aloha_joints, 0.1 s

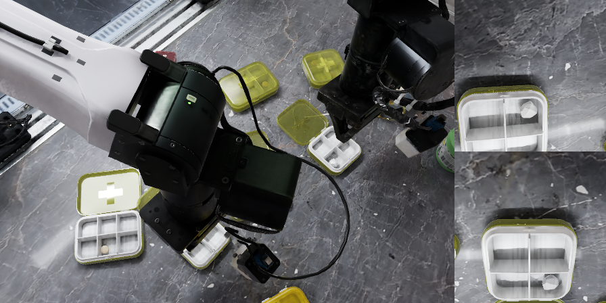R joints 25 118 95 -67 1 25, 355 -141 81, 0 -2 -100, 0 -100 2, 31. L joints -23 123 101 -56 6 -19, 421 105 81, 15 -18 -97, -11 -98 16, 7. Camera 484 -221 569, -31 34 -89, 74 67 0
[-0.399, 2.147, 1.758, -0.974, 0.101, -0.326, 0.08, 0.437, 2.061, 1.651, -1.169, 0.018, 0.428, 0.32]

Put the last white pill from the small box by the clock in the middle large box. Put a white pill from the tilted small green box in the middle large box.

[-0.388, 2.234, 1.853, -1.042, 0.169, -0.281, 0.09, 0.456, 2.058, 1.598, -1.115, 0.053, 0.457, 0.34]
